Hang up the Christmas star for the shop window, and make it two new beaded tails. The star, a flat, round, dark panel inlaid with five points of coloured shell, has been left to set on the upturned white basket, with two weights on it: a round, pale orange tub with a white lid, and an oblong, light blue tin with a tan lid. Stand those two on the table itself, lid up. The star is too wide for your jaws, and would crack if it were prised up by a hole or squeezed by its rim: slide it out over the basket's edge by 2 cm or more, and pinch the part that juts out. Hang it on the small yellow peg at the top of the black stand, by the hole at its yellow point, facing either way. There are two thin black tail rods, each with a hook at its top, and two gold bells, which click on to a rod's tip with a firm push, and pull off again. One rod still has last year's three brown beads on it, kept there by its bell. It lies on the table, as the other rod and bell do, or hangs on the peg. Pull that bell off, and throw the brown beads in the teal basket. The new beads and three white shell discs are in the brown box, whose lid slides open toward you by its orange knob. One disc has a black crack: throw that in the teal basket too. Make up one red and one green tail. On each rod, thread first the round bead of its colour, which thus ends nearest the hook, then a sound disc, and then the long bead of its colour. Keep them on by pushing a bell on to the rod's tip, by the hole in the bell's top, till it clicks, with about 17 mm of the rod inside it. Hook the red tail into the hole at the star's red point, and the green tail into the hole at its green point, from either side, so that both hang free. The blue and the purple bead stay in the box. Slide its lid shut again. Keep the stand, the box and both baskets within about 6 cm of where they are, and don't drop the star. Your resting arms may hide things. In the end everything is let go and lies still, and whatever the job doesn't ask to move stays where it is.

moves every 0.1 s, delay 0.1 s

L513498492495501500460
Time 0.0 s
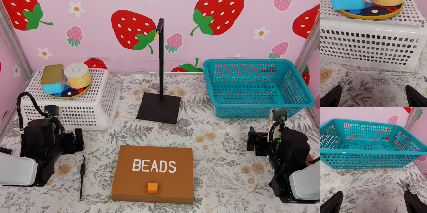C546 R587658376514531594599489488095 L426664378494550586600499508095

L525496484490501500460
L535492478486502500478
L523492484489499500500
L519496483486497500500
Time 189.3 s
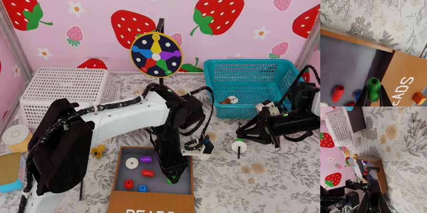C546 R559649364421559520552580470014 L511663335513595471529468410018

L495474496486479487500
L497472497487478486490
R485501501 L499471500489479486490
R470502503 L501472501490480486504
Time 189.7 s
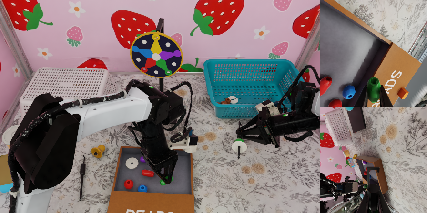C546 R559649364422559520552580470014 L506661333526588460545452424018

R467502503 L502475501492484488500
R465499505 L502476501492484488500
R467494510502503500490 L501475502491483488490
R473493510503503500490 L501476502493486489490
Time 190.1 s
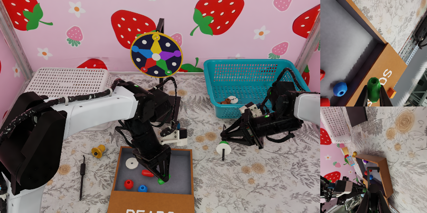C546 R547652364421559515553579470015 L505658333539581456553442439018

R469494510503503500490 L500475503493485488504
R467495511503504500490 L500475503492484487500
R473495510503504500490 L500477502493486489500
R469494511504504500490 L500475504493485488490
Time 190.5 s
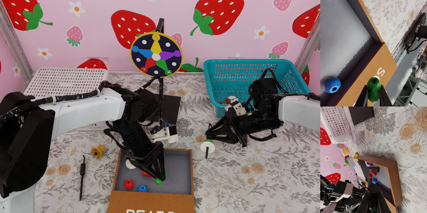C546 R536652365421560514554579470014 L503656333550574455558433454018

R468495513504505500490 L501474504492484488490
R473496512504505500490 L501476502493486489504
R468497512503504501490 L500475504493485488500
R467499514503504501490 L500475504493484487500
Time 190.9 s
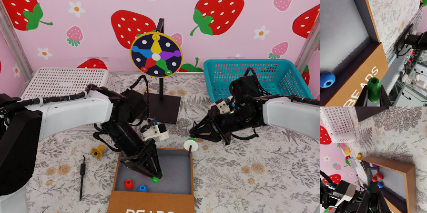C546 R525651366421560515554579471014 L501654333561567457559426469018

R473500514502504500490 L500476504494486489490
R470498515503504501490 L501475506494486489490
R472493519505504501490 L503476507495488489504
R472489521506504502490 L501478505495488489500
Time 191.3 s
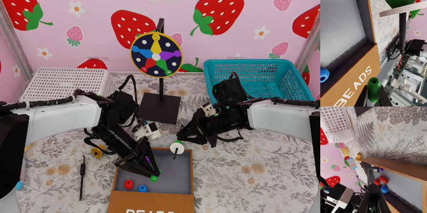C546 R516654366422561513555577468014 L500652333570559461559420484017

R476489520506503502490 L501479505497490490500
R486489517506504502490 L501478508497490490490
R494489516506504502490 L502478511497490490490
R498489514506503502490 L503480514497491491504
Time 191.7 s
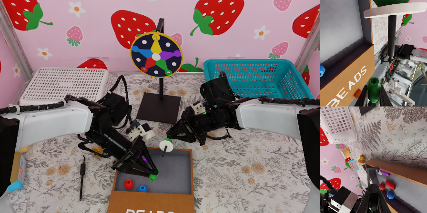C546 R509654368422561514555577468014 L499651333577554465556417496017

R498490513506502502490 L504482515499494492500
R498490512506502502490 L504483514501496492500
R498490512506502502490 L505485513502498493490
R498491511505502501490 L505487514502499494490
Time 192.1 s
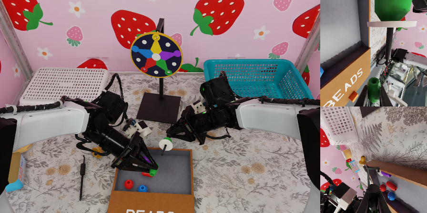C546 R509654369422561515554578468014 L499649336580550468554416503017

R499492508504501501490 L506488515502499495504
R499494506 L506488517503499495500
R500498502 L505486515503500495500
L505486513503500495490
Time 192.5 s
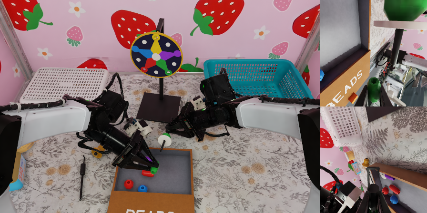C546 R508652371421559519553580470014 L499650338581550468553416504017

L504486510503500495504
L503486507503500495500
L503486507503500495500
L503487507503500495490
